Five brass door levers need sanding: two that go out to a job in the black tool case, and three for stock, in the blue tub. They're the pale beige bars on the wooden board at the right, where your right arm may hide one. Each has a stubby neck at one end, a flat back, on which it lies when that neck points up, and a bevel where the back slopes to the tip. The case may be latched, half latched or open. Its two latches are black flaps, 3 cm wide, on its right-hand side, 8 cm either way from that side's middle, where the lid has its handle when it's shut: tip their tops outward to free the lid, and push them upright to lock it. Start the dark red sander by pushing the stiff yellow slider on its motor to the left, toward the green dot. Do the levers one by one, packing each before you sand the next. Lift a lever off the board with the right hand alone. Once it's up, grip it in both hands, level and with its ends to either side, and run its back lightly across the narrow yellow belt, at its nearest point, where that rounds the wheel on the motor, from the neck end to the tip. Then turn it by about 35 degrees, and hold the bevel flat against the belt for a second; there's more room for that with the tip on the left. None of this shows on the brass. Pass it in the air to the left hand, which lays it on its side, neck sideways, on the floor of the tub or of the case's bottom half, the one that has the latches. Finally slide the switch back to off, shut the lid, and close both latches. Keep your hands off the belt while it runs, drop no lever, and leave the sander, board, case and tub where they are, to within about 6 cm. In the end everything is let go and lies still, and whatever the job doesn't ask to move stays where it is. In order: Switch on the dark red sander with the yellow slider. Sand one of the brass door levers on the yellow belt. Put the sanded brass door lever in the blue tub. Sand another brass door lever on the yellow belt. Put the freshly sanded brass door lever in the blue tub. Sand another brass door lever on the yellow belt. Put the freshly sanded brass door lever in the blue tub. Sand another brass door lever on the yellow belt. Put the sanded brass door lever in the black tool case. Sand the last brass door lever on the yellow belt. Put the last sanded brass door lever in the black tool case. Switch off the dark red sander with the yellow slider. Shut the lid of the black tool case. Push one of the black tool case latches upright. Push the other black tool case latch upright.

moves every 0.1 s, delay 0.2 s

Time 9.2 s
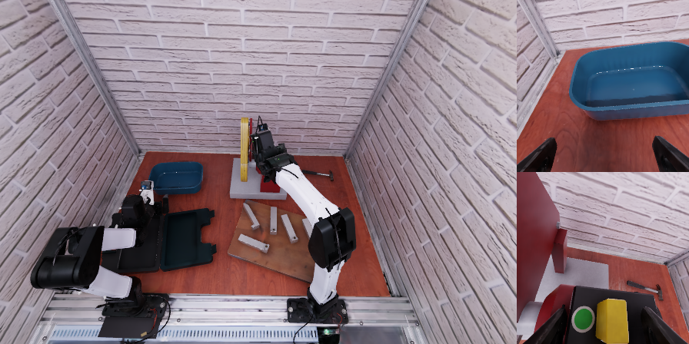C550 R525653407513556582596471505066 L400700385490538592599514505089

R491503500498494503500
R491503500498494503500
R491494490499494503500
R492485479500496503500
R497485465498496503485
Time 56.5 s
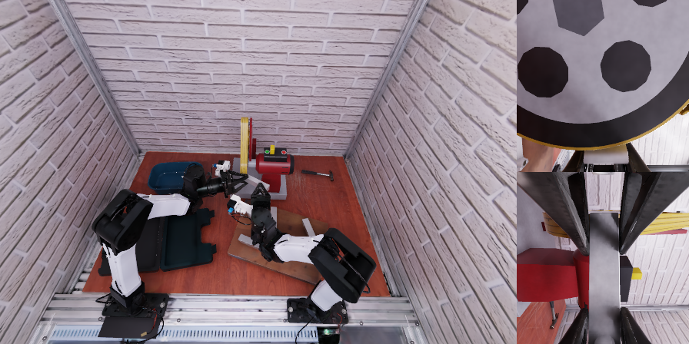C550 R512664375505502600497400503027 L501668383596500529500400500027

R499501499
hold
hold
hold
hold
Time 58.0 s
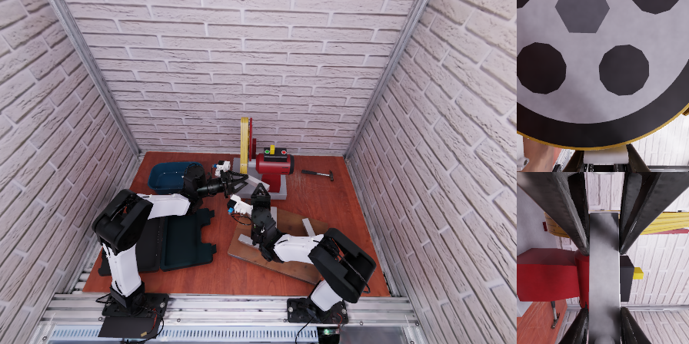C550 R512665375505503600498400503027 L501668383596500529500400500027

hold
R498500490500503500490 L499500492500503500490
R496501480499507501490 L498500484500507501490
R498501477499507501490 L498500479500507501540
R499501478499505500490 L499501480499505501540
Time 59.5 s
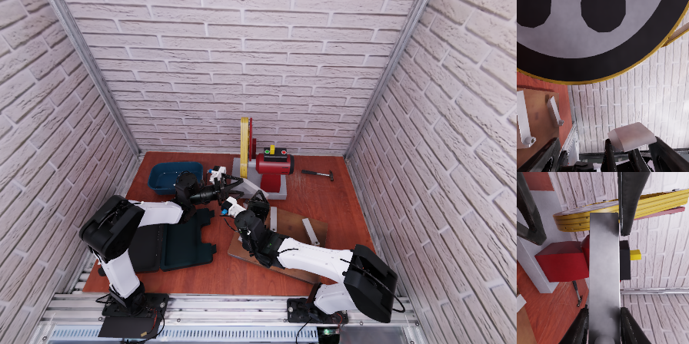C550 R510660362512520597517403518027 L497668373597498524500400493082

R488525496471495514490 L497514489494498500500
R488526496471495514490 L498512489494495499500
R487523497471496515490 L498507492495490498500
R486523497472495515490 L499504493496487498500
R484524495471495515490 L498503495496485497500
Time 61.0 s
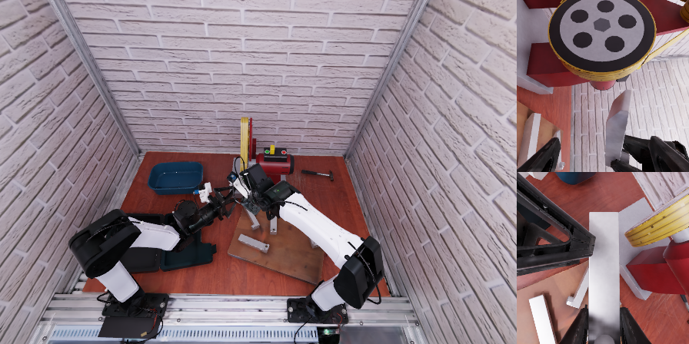C550 R504668365477581554557467575027 L491673370574496567501400494083

R481511488481493513490 L496505501497489497500
R483510489485493509490 L498506500496490497471
R485508490489493507490 L501509499495489498471
R487507492491494505490 L503509498495487498485
R488506493493495505490 L503509499495484498500
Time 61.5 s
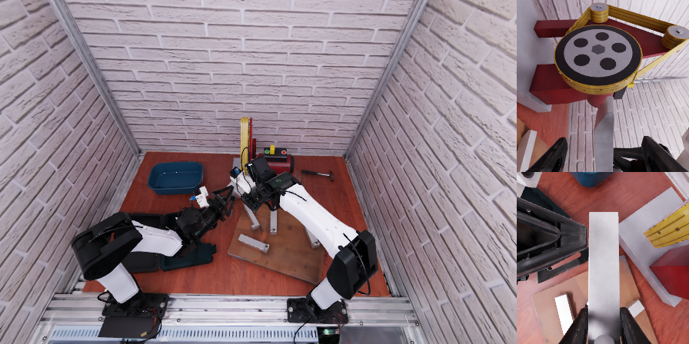C550 R501671364465586537559490580027 L488672370557494582499400493062

R489506494493495504490 L503508501496485498500
R489506494494495504490 L503508503496487498500
R490505495494495504490 L503509504496492499500
R493504495496496503490 L505510504497497499500
R495501496498497502490 L508510503497500500500
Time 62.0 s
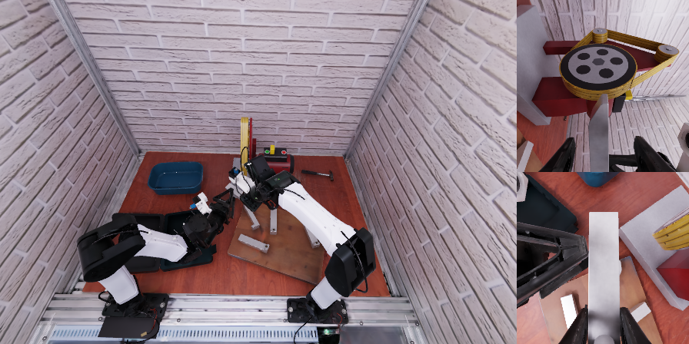C550 R500672364462587533558495581027 L487671369540494592499400494054

R497499497 L510511501497503500500
R498499498 L512510500497504500500
L511509499497504499500
L509507498497504499500
L506505498498504499500
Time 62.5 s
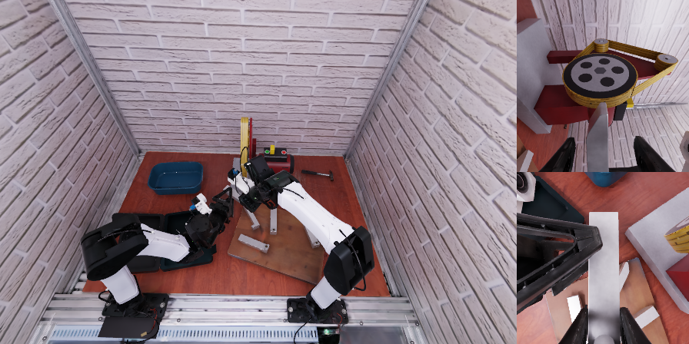C550 R498673363459587529557499582027 L485672371535494594499400494054

L504503499
L502503500
L500502500
hold
hold
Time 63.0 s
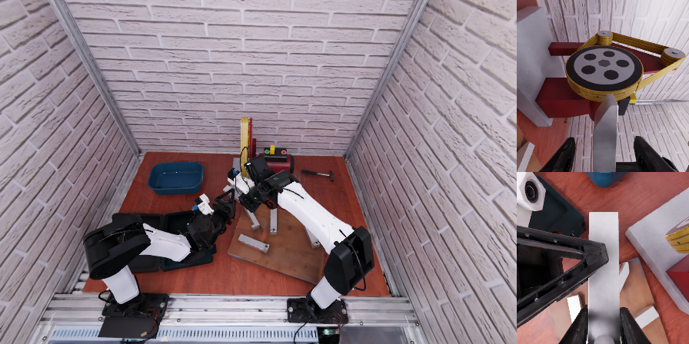C550 R498673363459587529556499583027 L488673370538496592498400496054

hold
hold
hold
hold
hold
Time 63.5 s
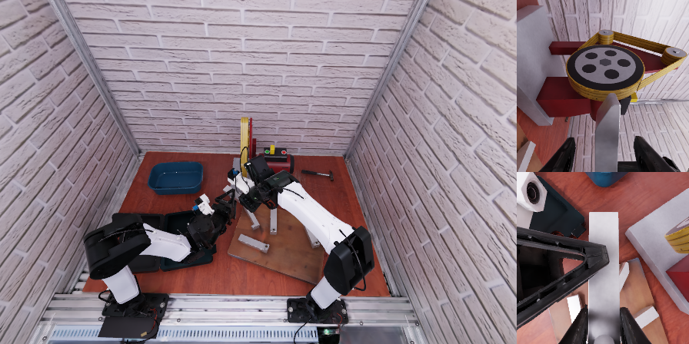C550 R498673363459587529556499583027 L488674370539496592498400497054

hold
hold
hold
hold
hold
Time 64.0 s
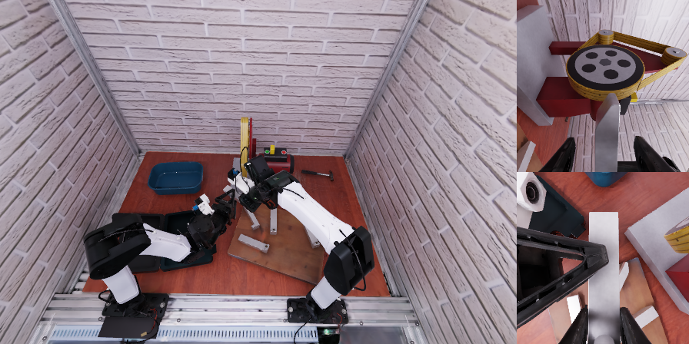C550 R498673363459587529556498583027 L488674370539496592498400497054

hold
hold
hold
hold
hold
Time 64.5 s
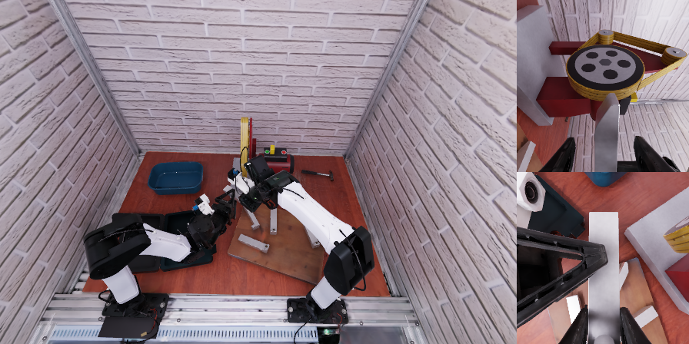C550 R498673363460587529556498583027 L488674370539496592498400497054

hold
hold
hold
hold
hold
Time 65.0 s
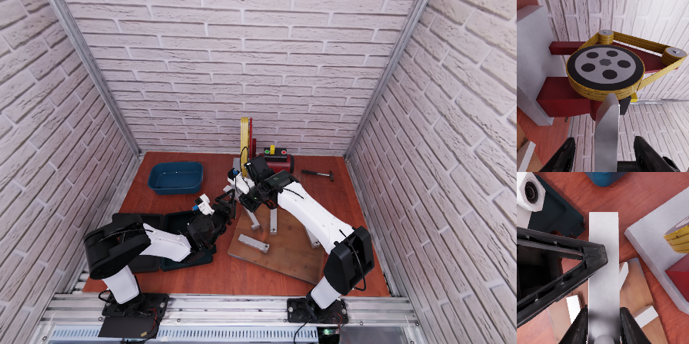C550 R498673363460587529556498583027 L488674370539496592498400497054

hold
hold
hold
hold
hold
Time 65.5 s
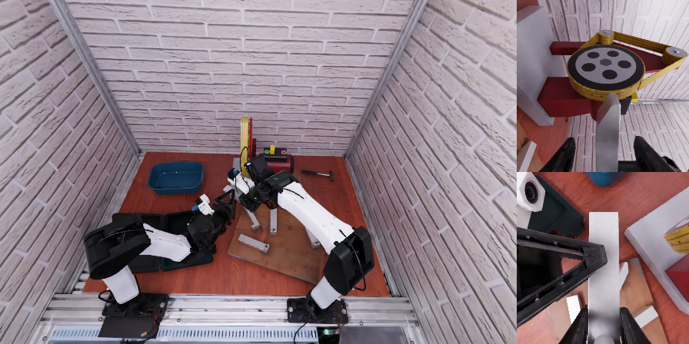C550 R498673363460587529556498583027 L488674370539496592498400497054

hold
hold
hold
hold
hold
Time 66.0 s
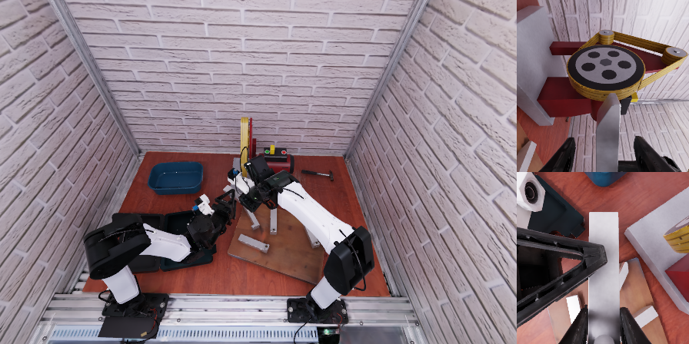C550 R498673363460587529556498583027 L488674370539496592498400497054

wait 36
L503500504
L505500507
L505500506500500500460
L505500506500500500460
L505501506499500501466
L505501505499500500482
L504501505500500500482
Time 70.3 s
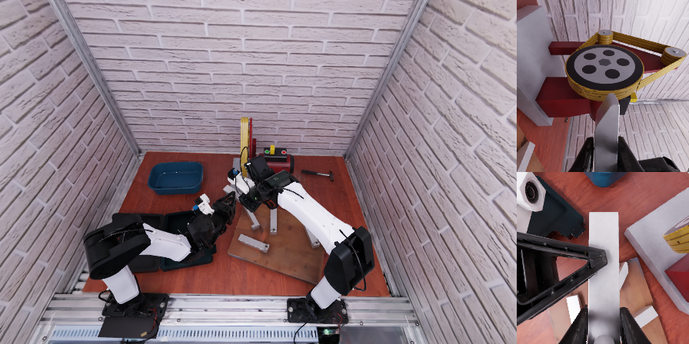C550 R498672363460587530556498583027 L488673370539496592498400496019

L504501505500500500482
L504501505
L503501504
R498500498 L502501503
R497500498 L500501502
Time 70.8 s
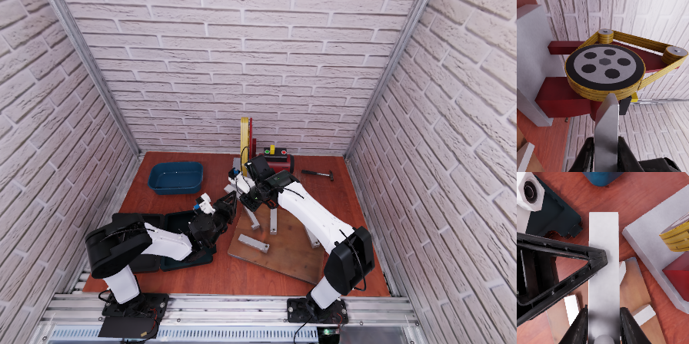C550 R499672363461587531557497582027 L489674371539496592498400496019

R496500497499499501526
R496500497499499501526
R496500497499499501523
R501503499 L500493499
R504506501 L500487498502500496490
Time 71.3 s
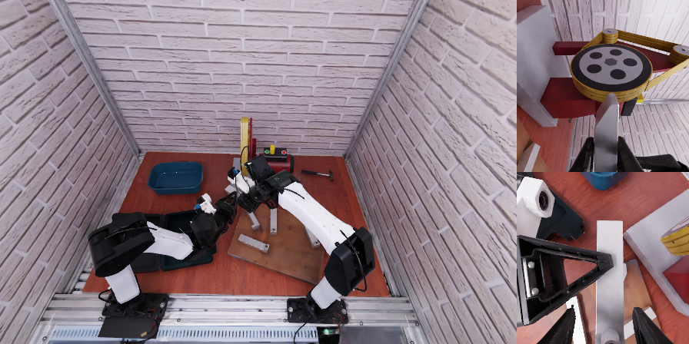C550 R498671363458586531556498583051 L489676372539499592501400498019

R504506501 L500487498502500496490
R504506501 L500487498502500496490
R504505501 L500488498502500496490
R510496496499502500500 L500488498502500496490
R515486491501502502500 L500489499502500497490
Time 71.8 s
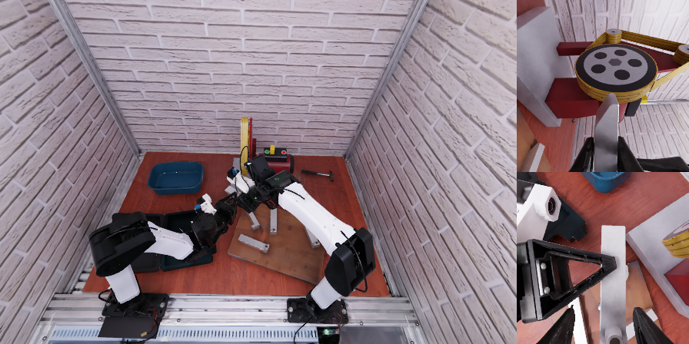C550 R497671363457585530556498583051 L489677372539500592502400499019

R527485485502505503500 L500491500502500498490
R538488481502508503500 L500495500
R540497480500510502500
R540508483498511501500 L494502504497499501490
R540517484497512500500 L488504508495498502490
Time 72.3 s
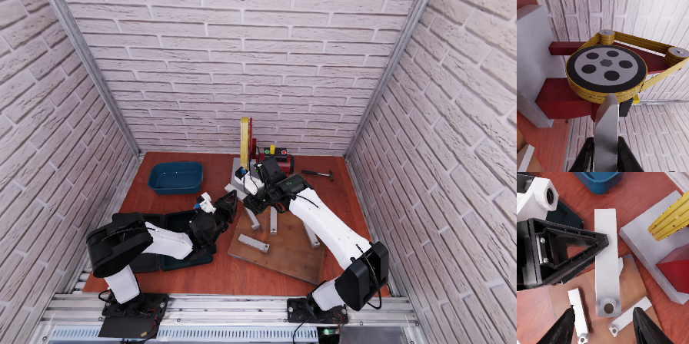C550 R505666359457583535560497580051 L489674372539497592499400497019

R543522485496514499500 L484506511492497503490
R543520485497514499500 L477511517488495506490
R543517487499514499500 L474518520485495508490
R543518486499514499500 L473521522482496509490
R543521487498514499500 L472524522480496509490
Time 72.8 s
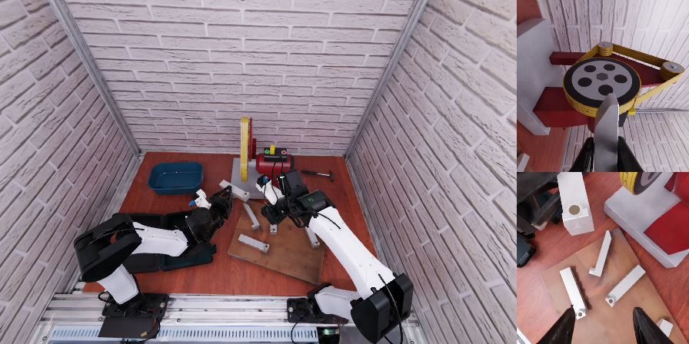C550 R520669353461583539571500571051 L484671374535499594497400500019

R543523488498514499500 L472527521479496510490
R543525489498513499500 L472528520478496510490
R540527489498512499500 L472529519478496510490
R538528490499510500500 L470529519477496509490
R535528492499509500500 L469528518477496509490
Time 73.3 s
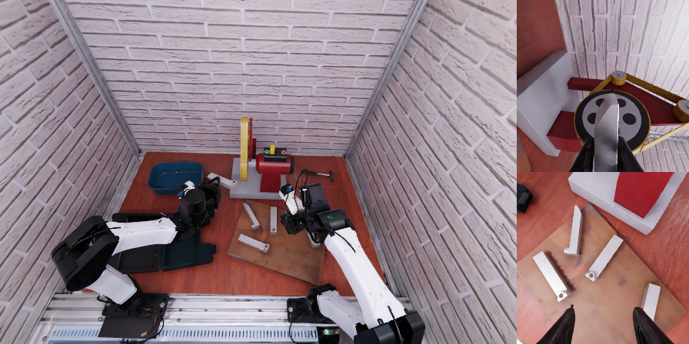C550 R540676347471584547585500553051 L471672386524518595502402518019

R534529494500507500500 L469527517477496508490
R531529496501506500500 L469526516478496508490
R531530497502505501500 L469527515477496508490
R529529498502505501500 L467531516476496509490
R529527499503504501500 L465537518474495509490
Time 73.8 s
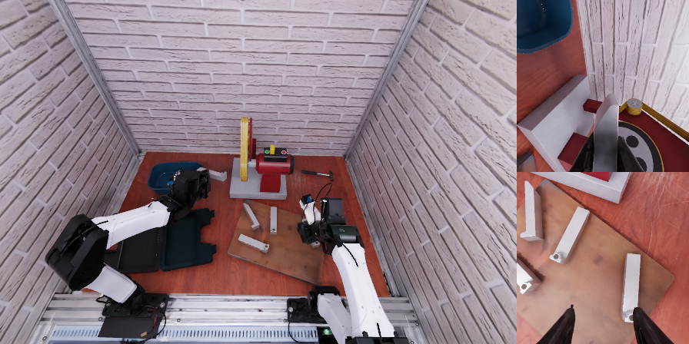C550 R556687343480585549593502536051 L458674395515537592506407537019

R522523500503502500500 L468541514474495509490
R516518501503500500500 L467544513473495509490
R511514502503499500500 L467543512473495509490
R509513501503499500500 L468540511474496508490
R505511500 L466541511474495509490
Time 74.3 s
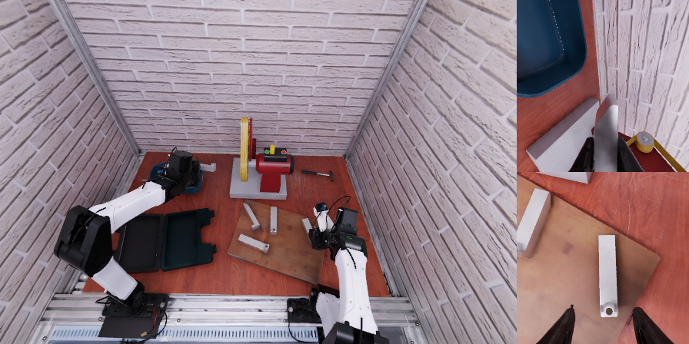C550 R567695341485585551597502525051 L447676405505553585507415553019

R500509500501497501500 L465543510473496509490
R498506500501497501500 L467544509474496509490
R498506500 L465546507473496509490
R498507499 L464547506472495509490
R498507498 L466546505472496508490
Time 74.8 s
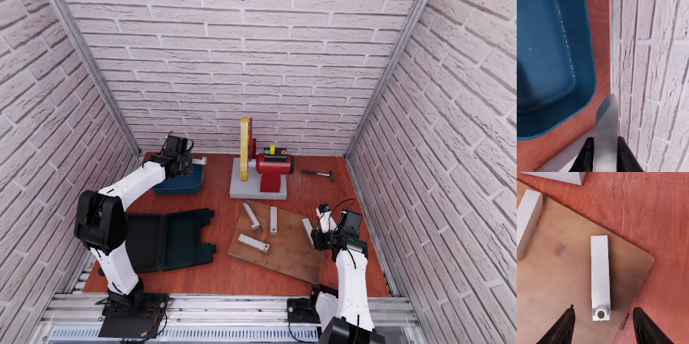C550 R570697342485583554597502524051 L433681417494569572505428570019

R498506498 L468545501473496508490
R499504499 L472544494474497507490
L477542490476498506490
L480539488478498506490
L482537487480498506490
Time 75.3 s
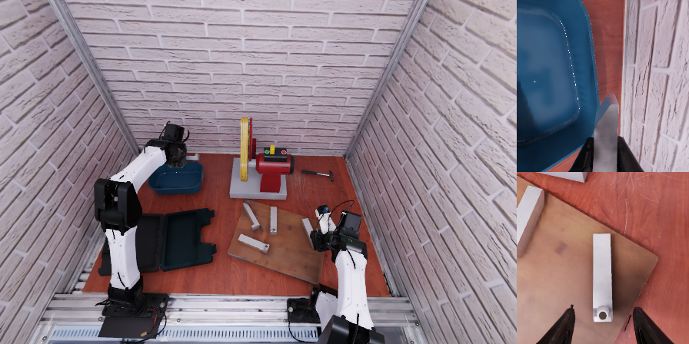C550 R569698342484583553597502526051 L422687426485580558503441581019

L486534485482499505490
L486533484483499505490
L485532485483499505490
L484531487483499505490
L484532488483498505490
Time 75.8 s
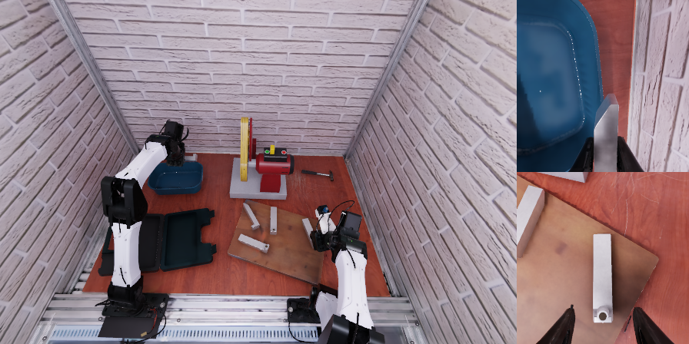C550 R569699342483583553596502526051 L419690427483584552502448585019

L484533486483498505490
L487532483484499505490
L488531481484499505490
L490529480485500505490
L490528482486500505490
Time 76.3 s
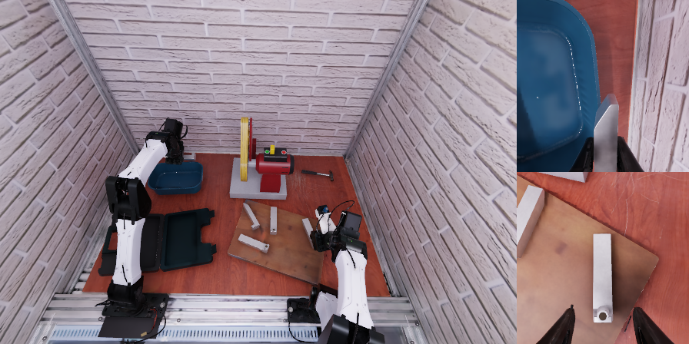C550 R569699342483583553596502526051 L417691430481586548501451587019

L490529482487500505490
L490528483487500505490
L491526484488499504490
L493521485490499503490
L496512489493500501490
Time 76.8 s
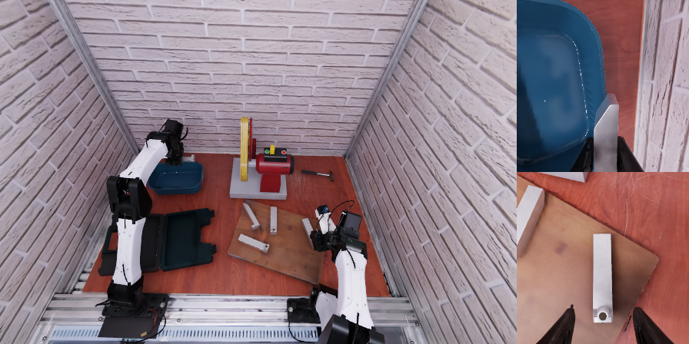C550 R569699342483583553596502526051 L416693429480587545502454589019

L499503493497500501490
L500500496
L501499498
hold
hold
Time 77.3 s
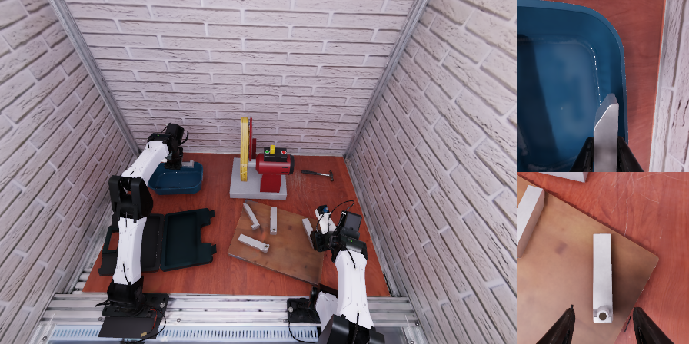C550 R569699342483583553596502526051 L414698425477590537503462593019

hold
L501498500
L502498500
L501497501
L501497501
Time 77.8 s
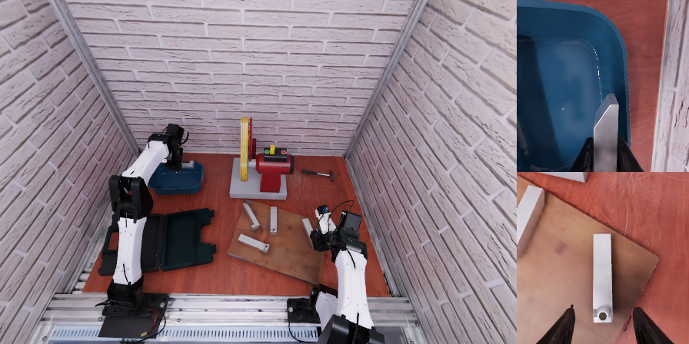C550 R569699342483583553596502526051 L414699425477590537503463593019

L500496501
L501496501
L500497501
L500497501
L500496501
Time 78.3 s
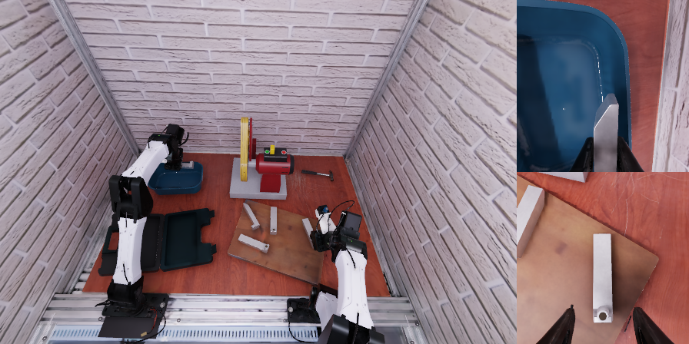C550 R569699342483583553596502526051 L414699424477590536503463593019

L500497501
L500497501
L500497501
L500497501
L500497501
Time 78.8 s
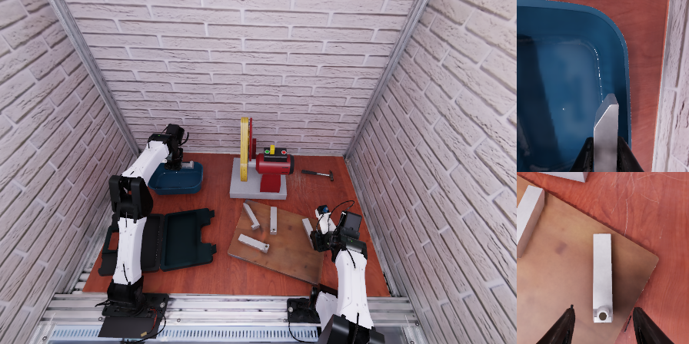C550 R569699342483583553596502526051 L414699424477590536503463593019

L500497501
L500497501
L500497501
L500497501
L501497501
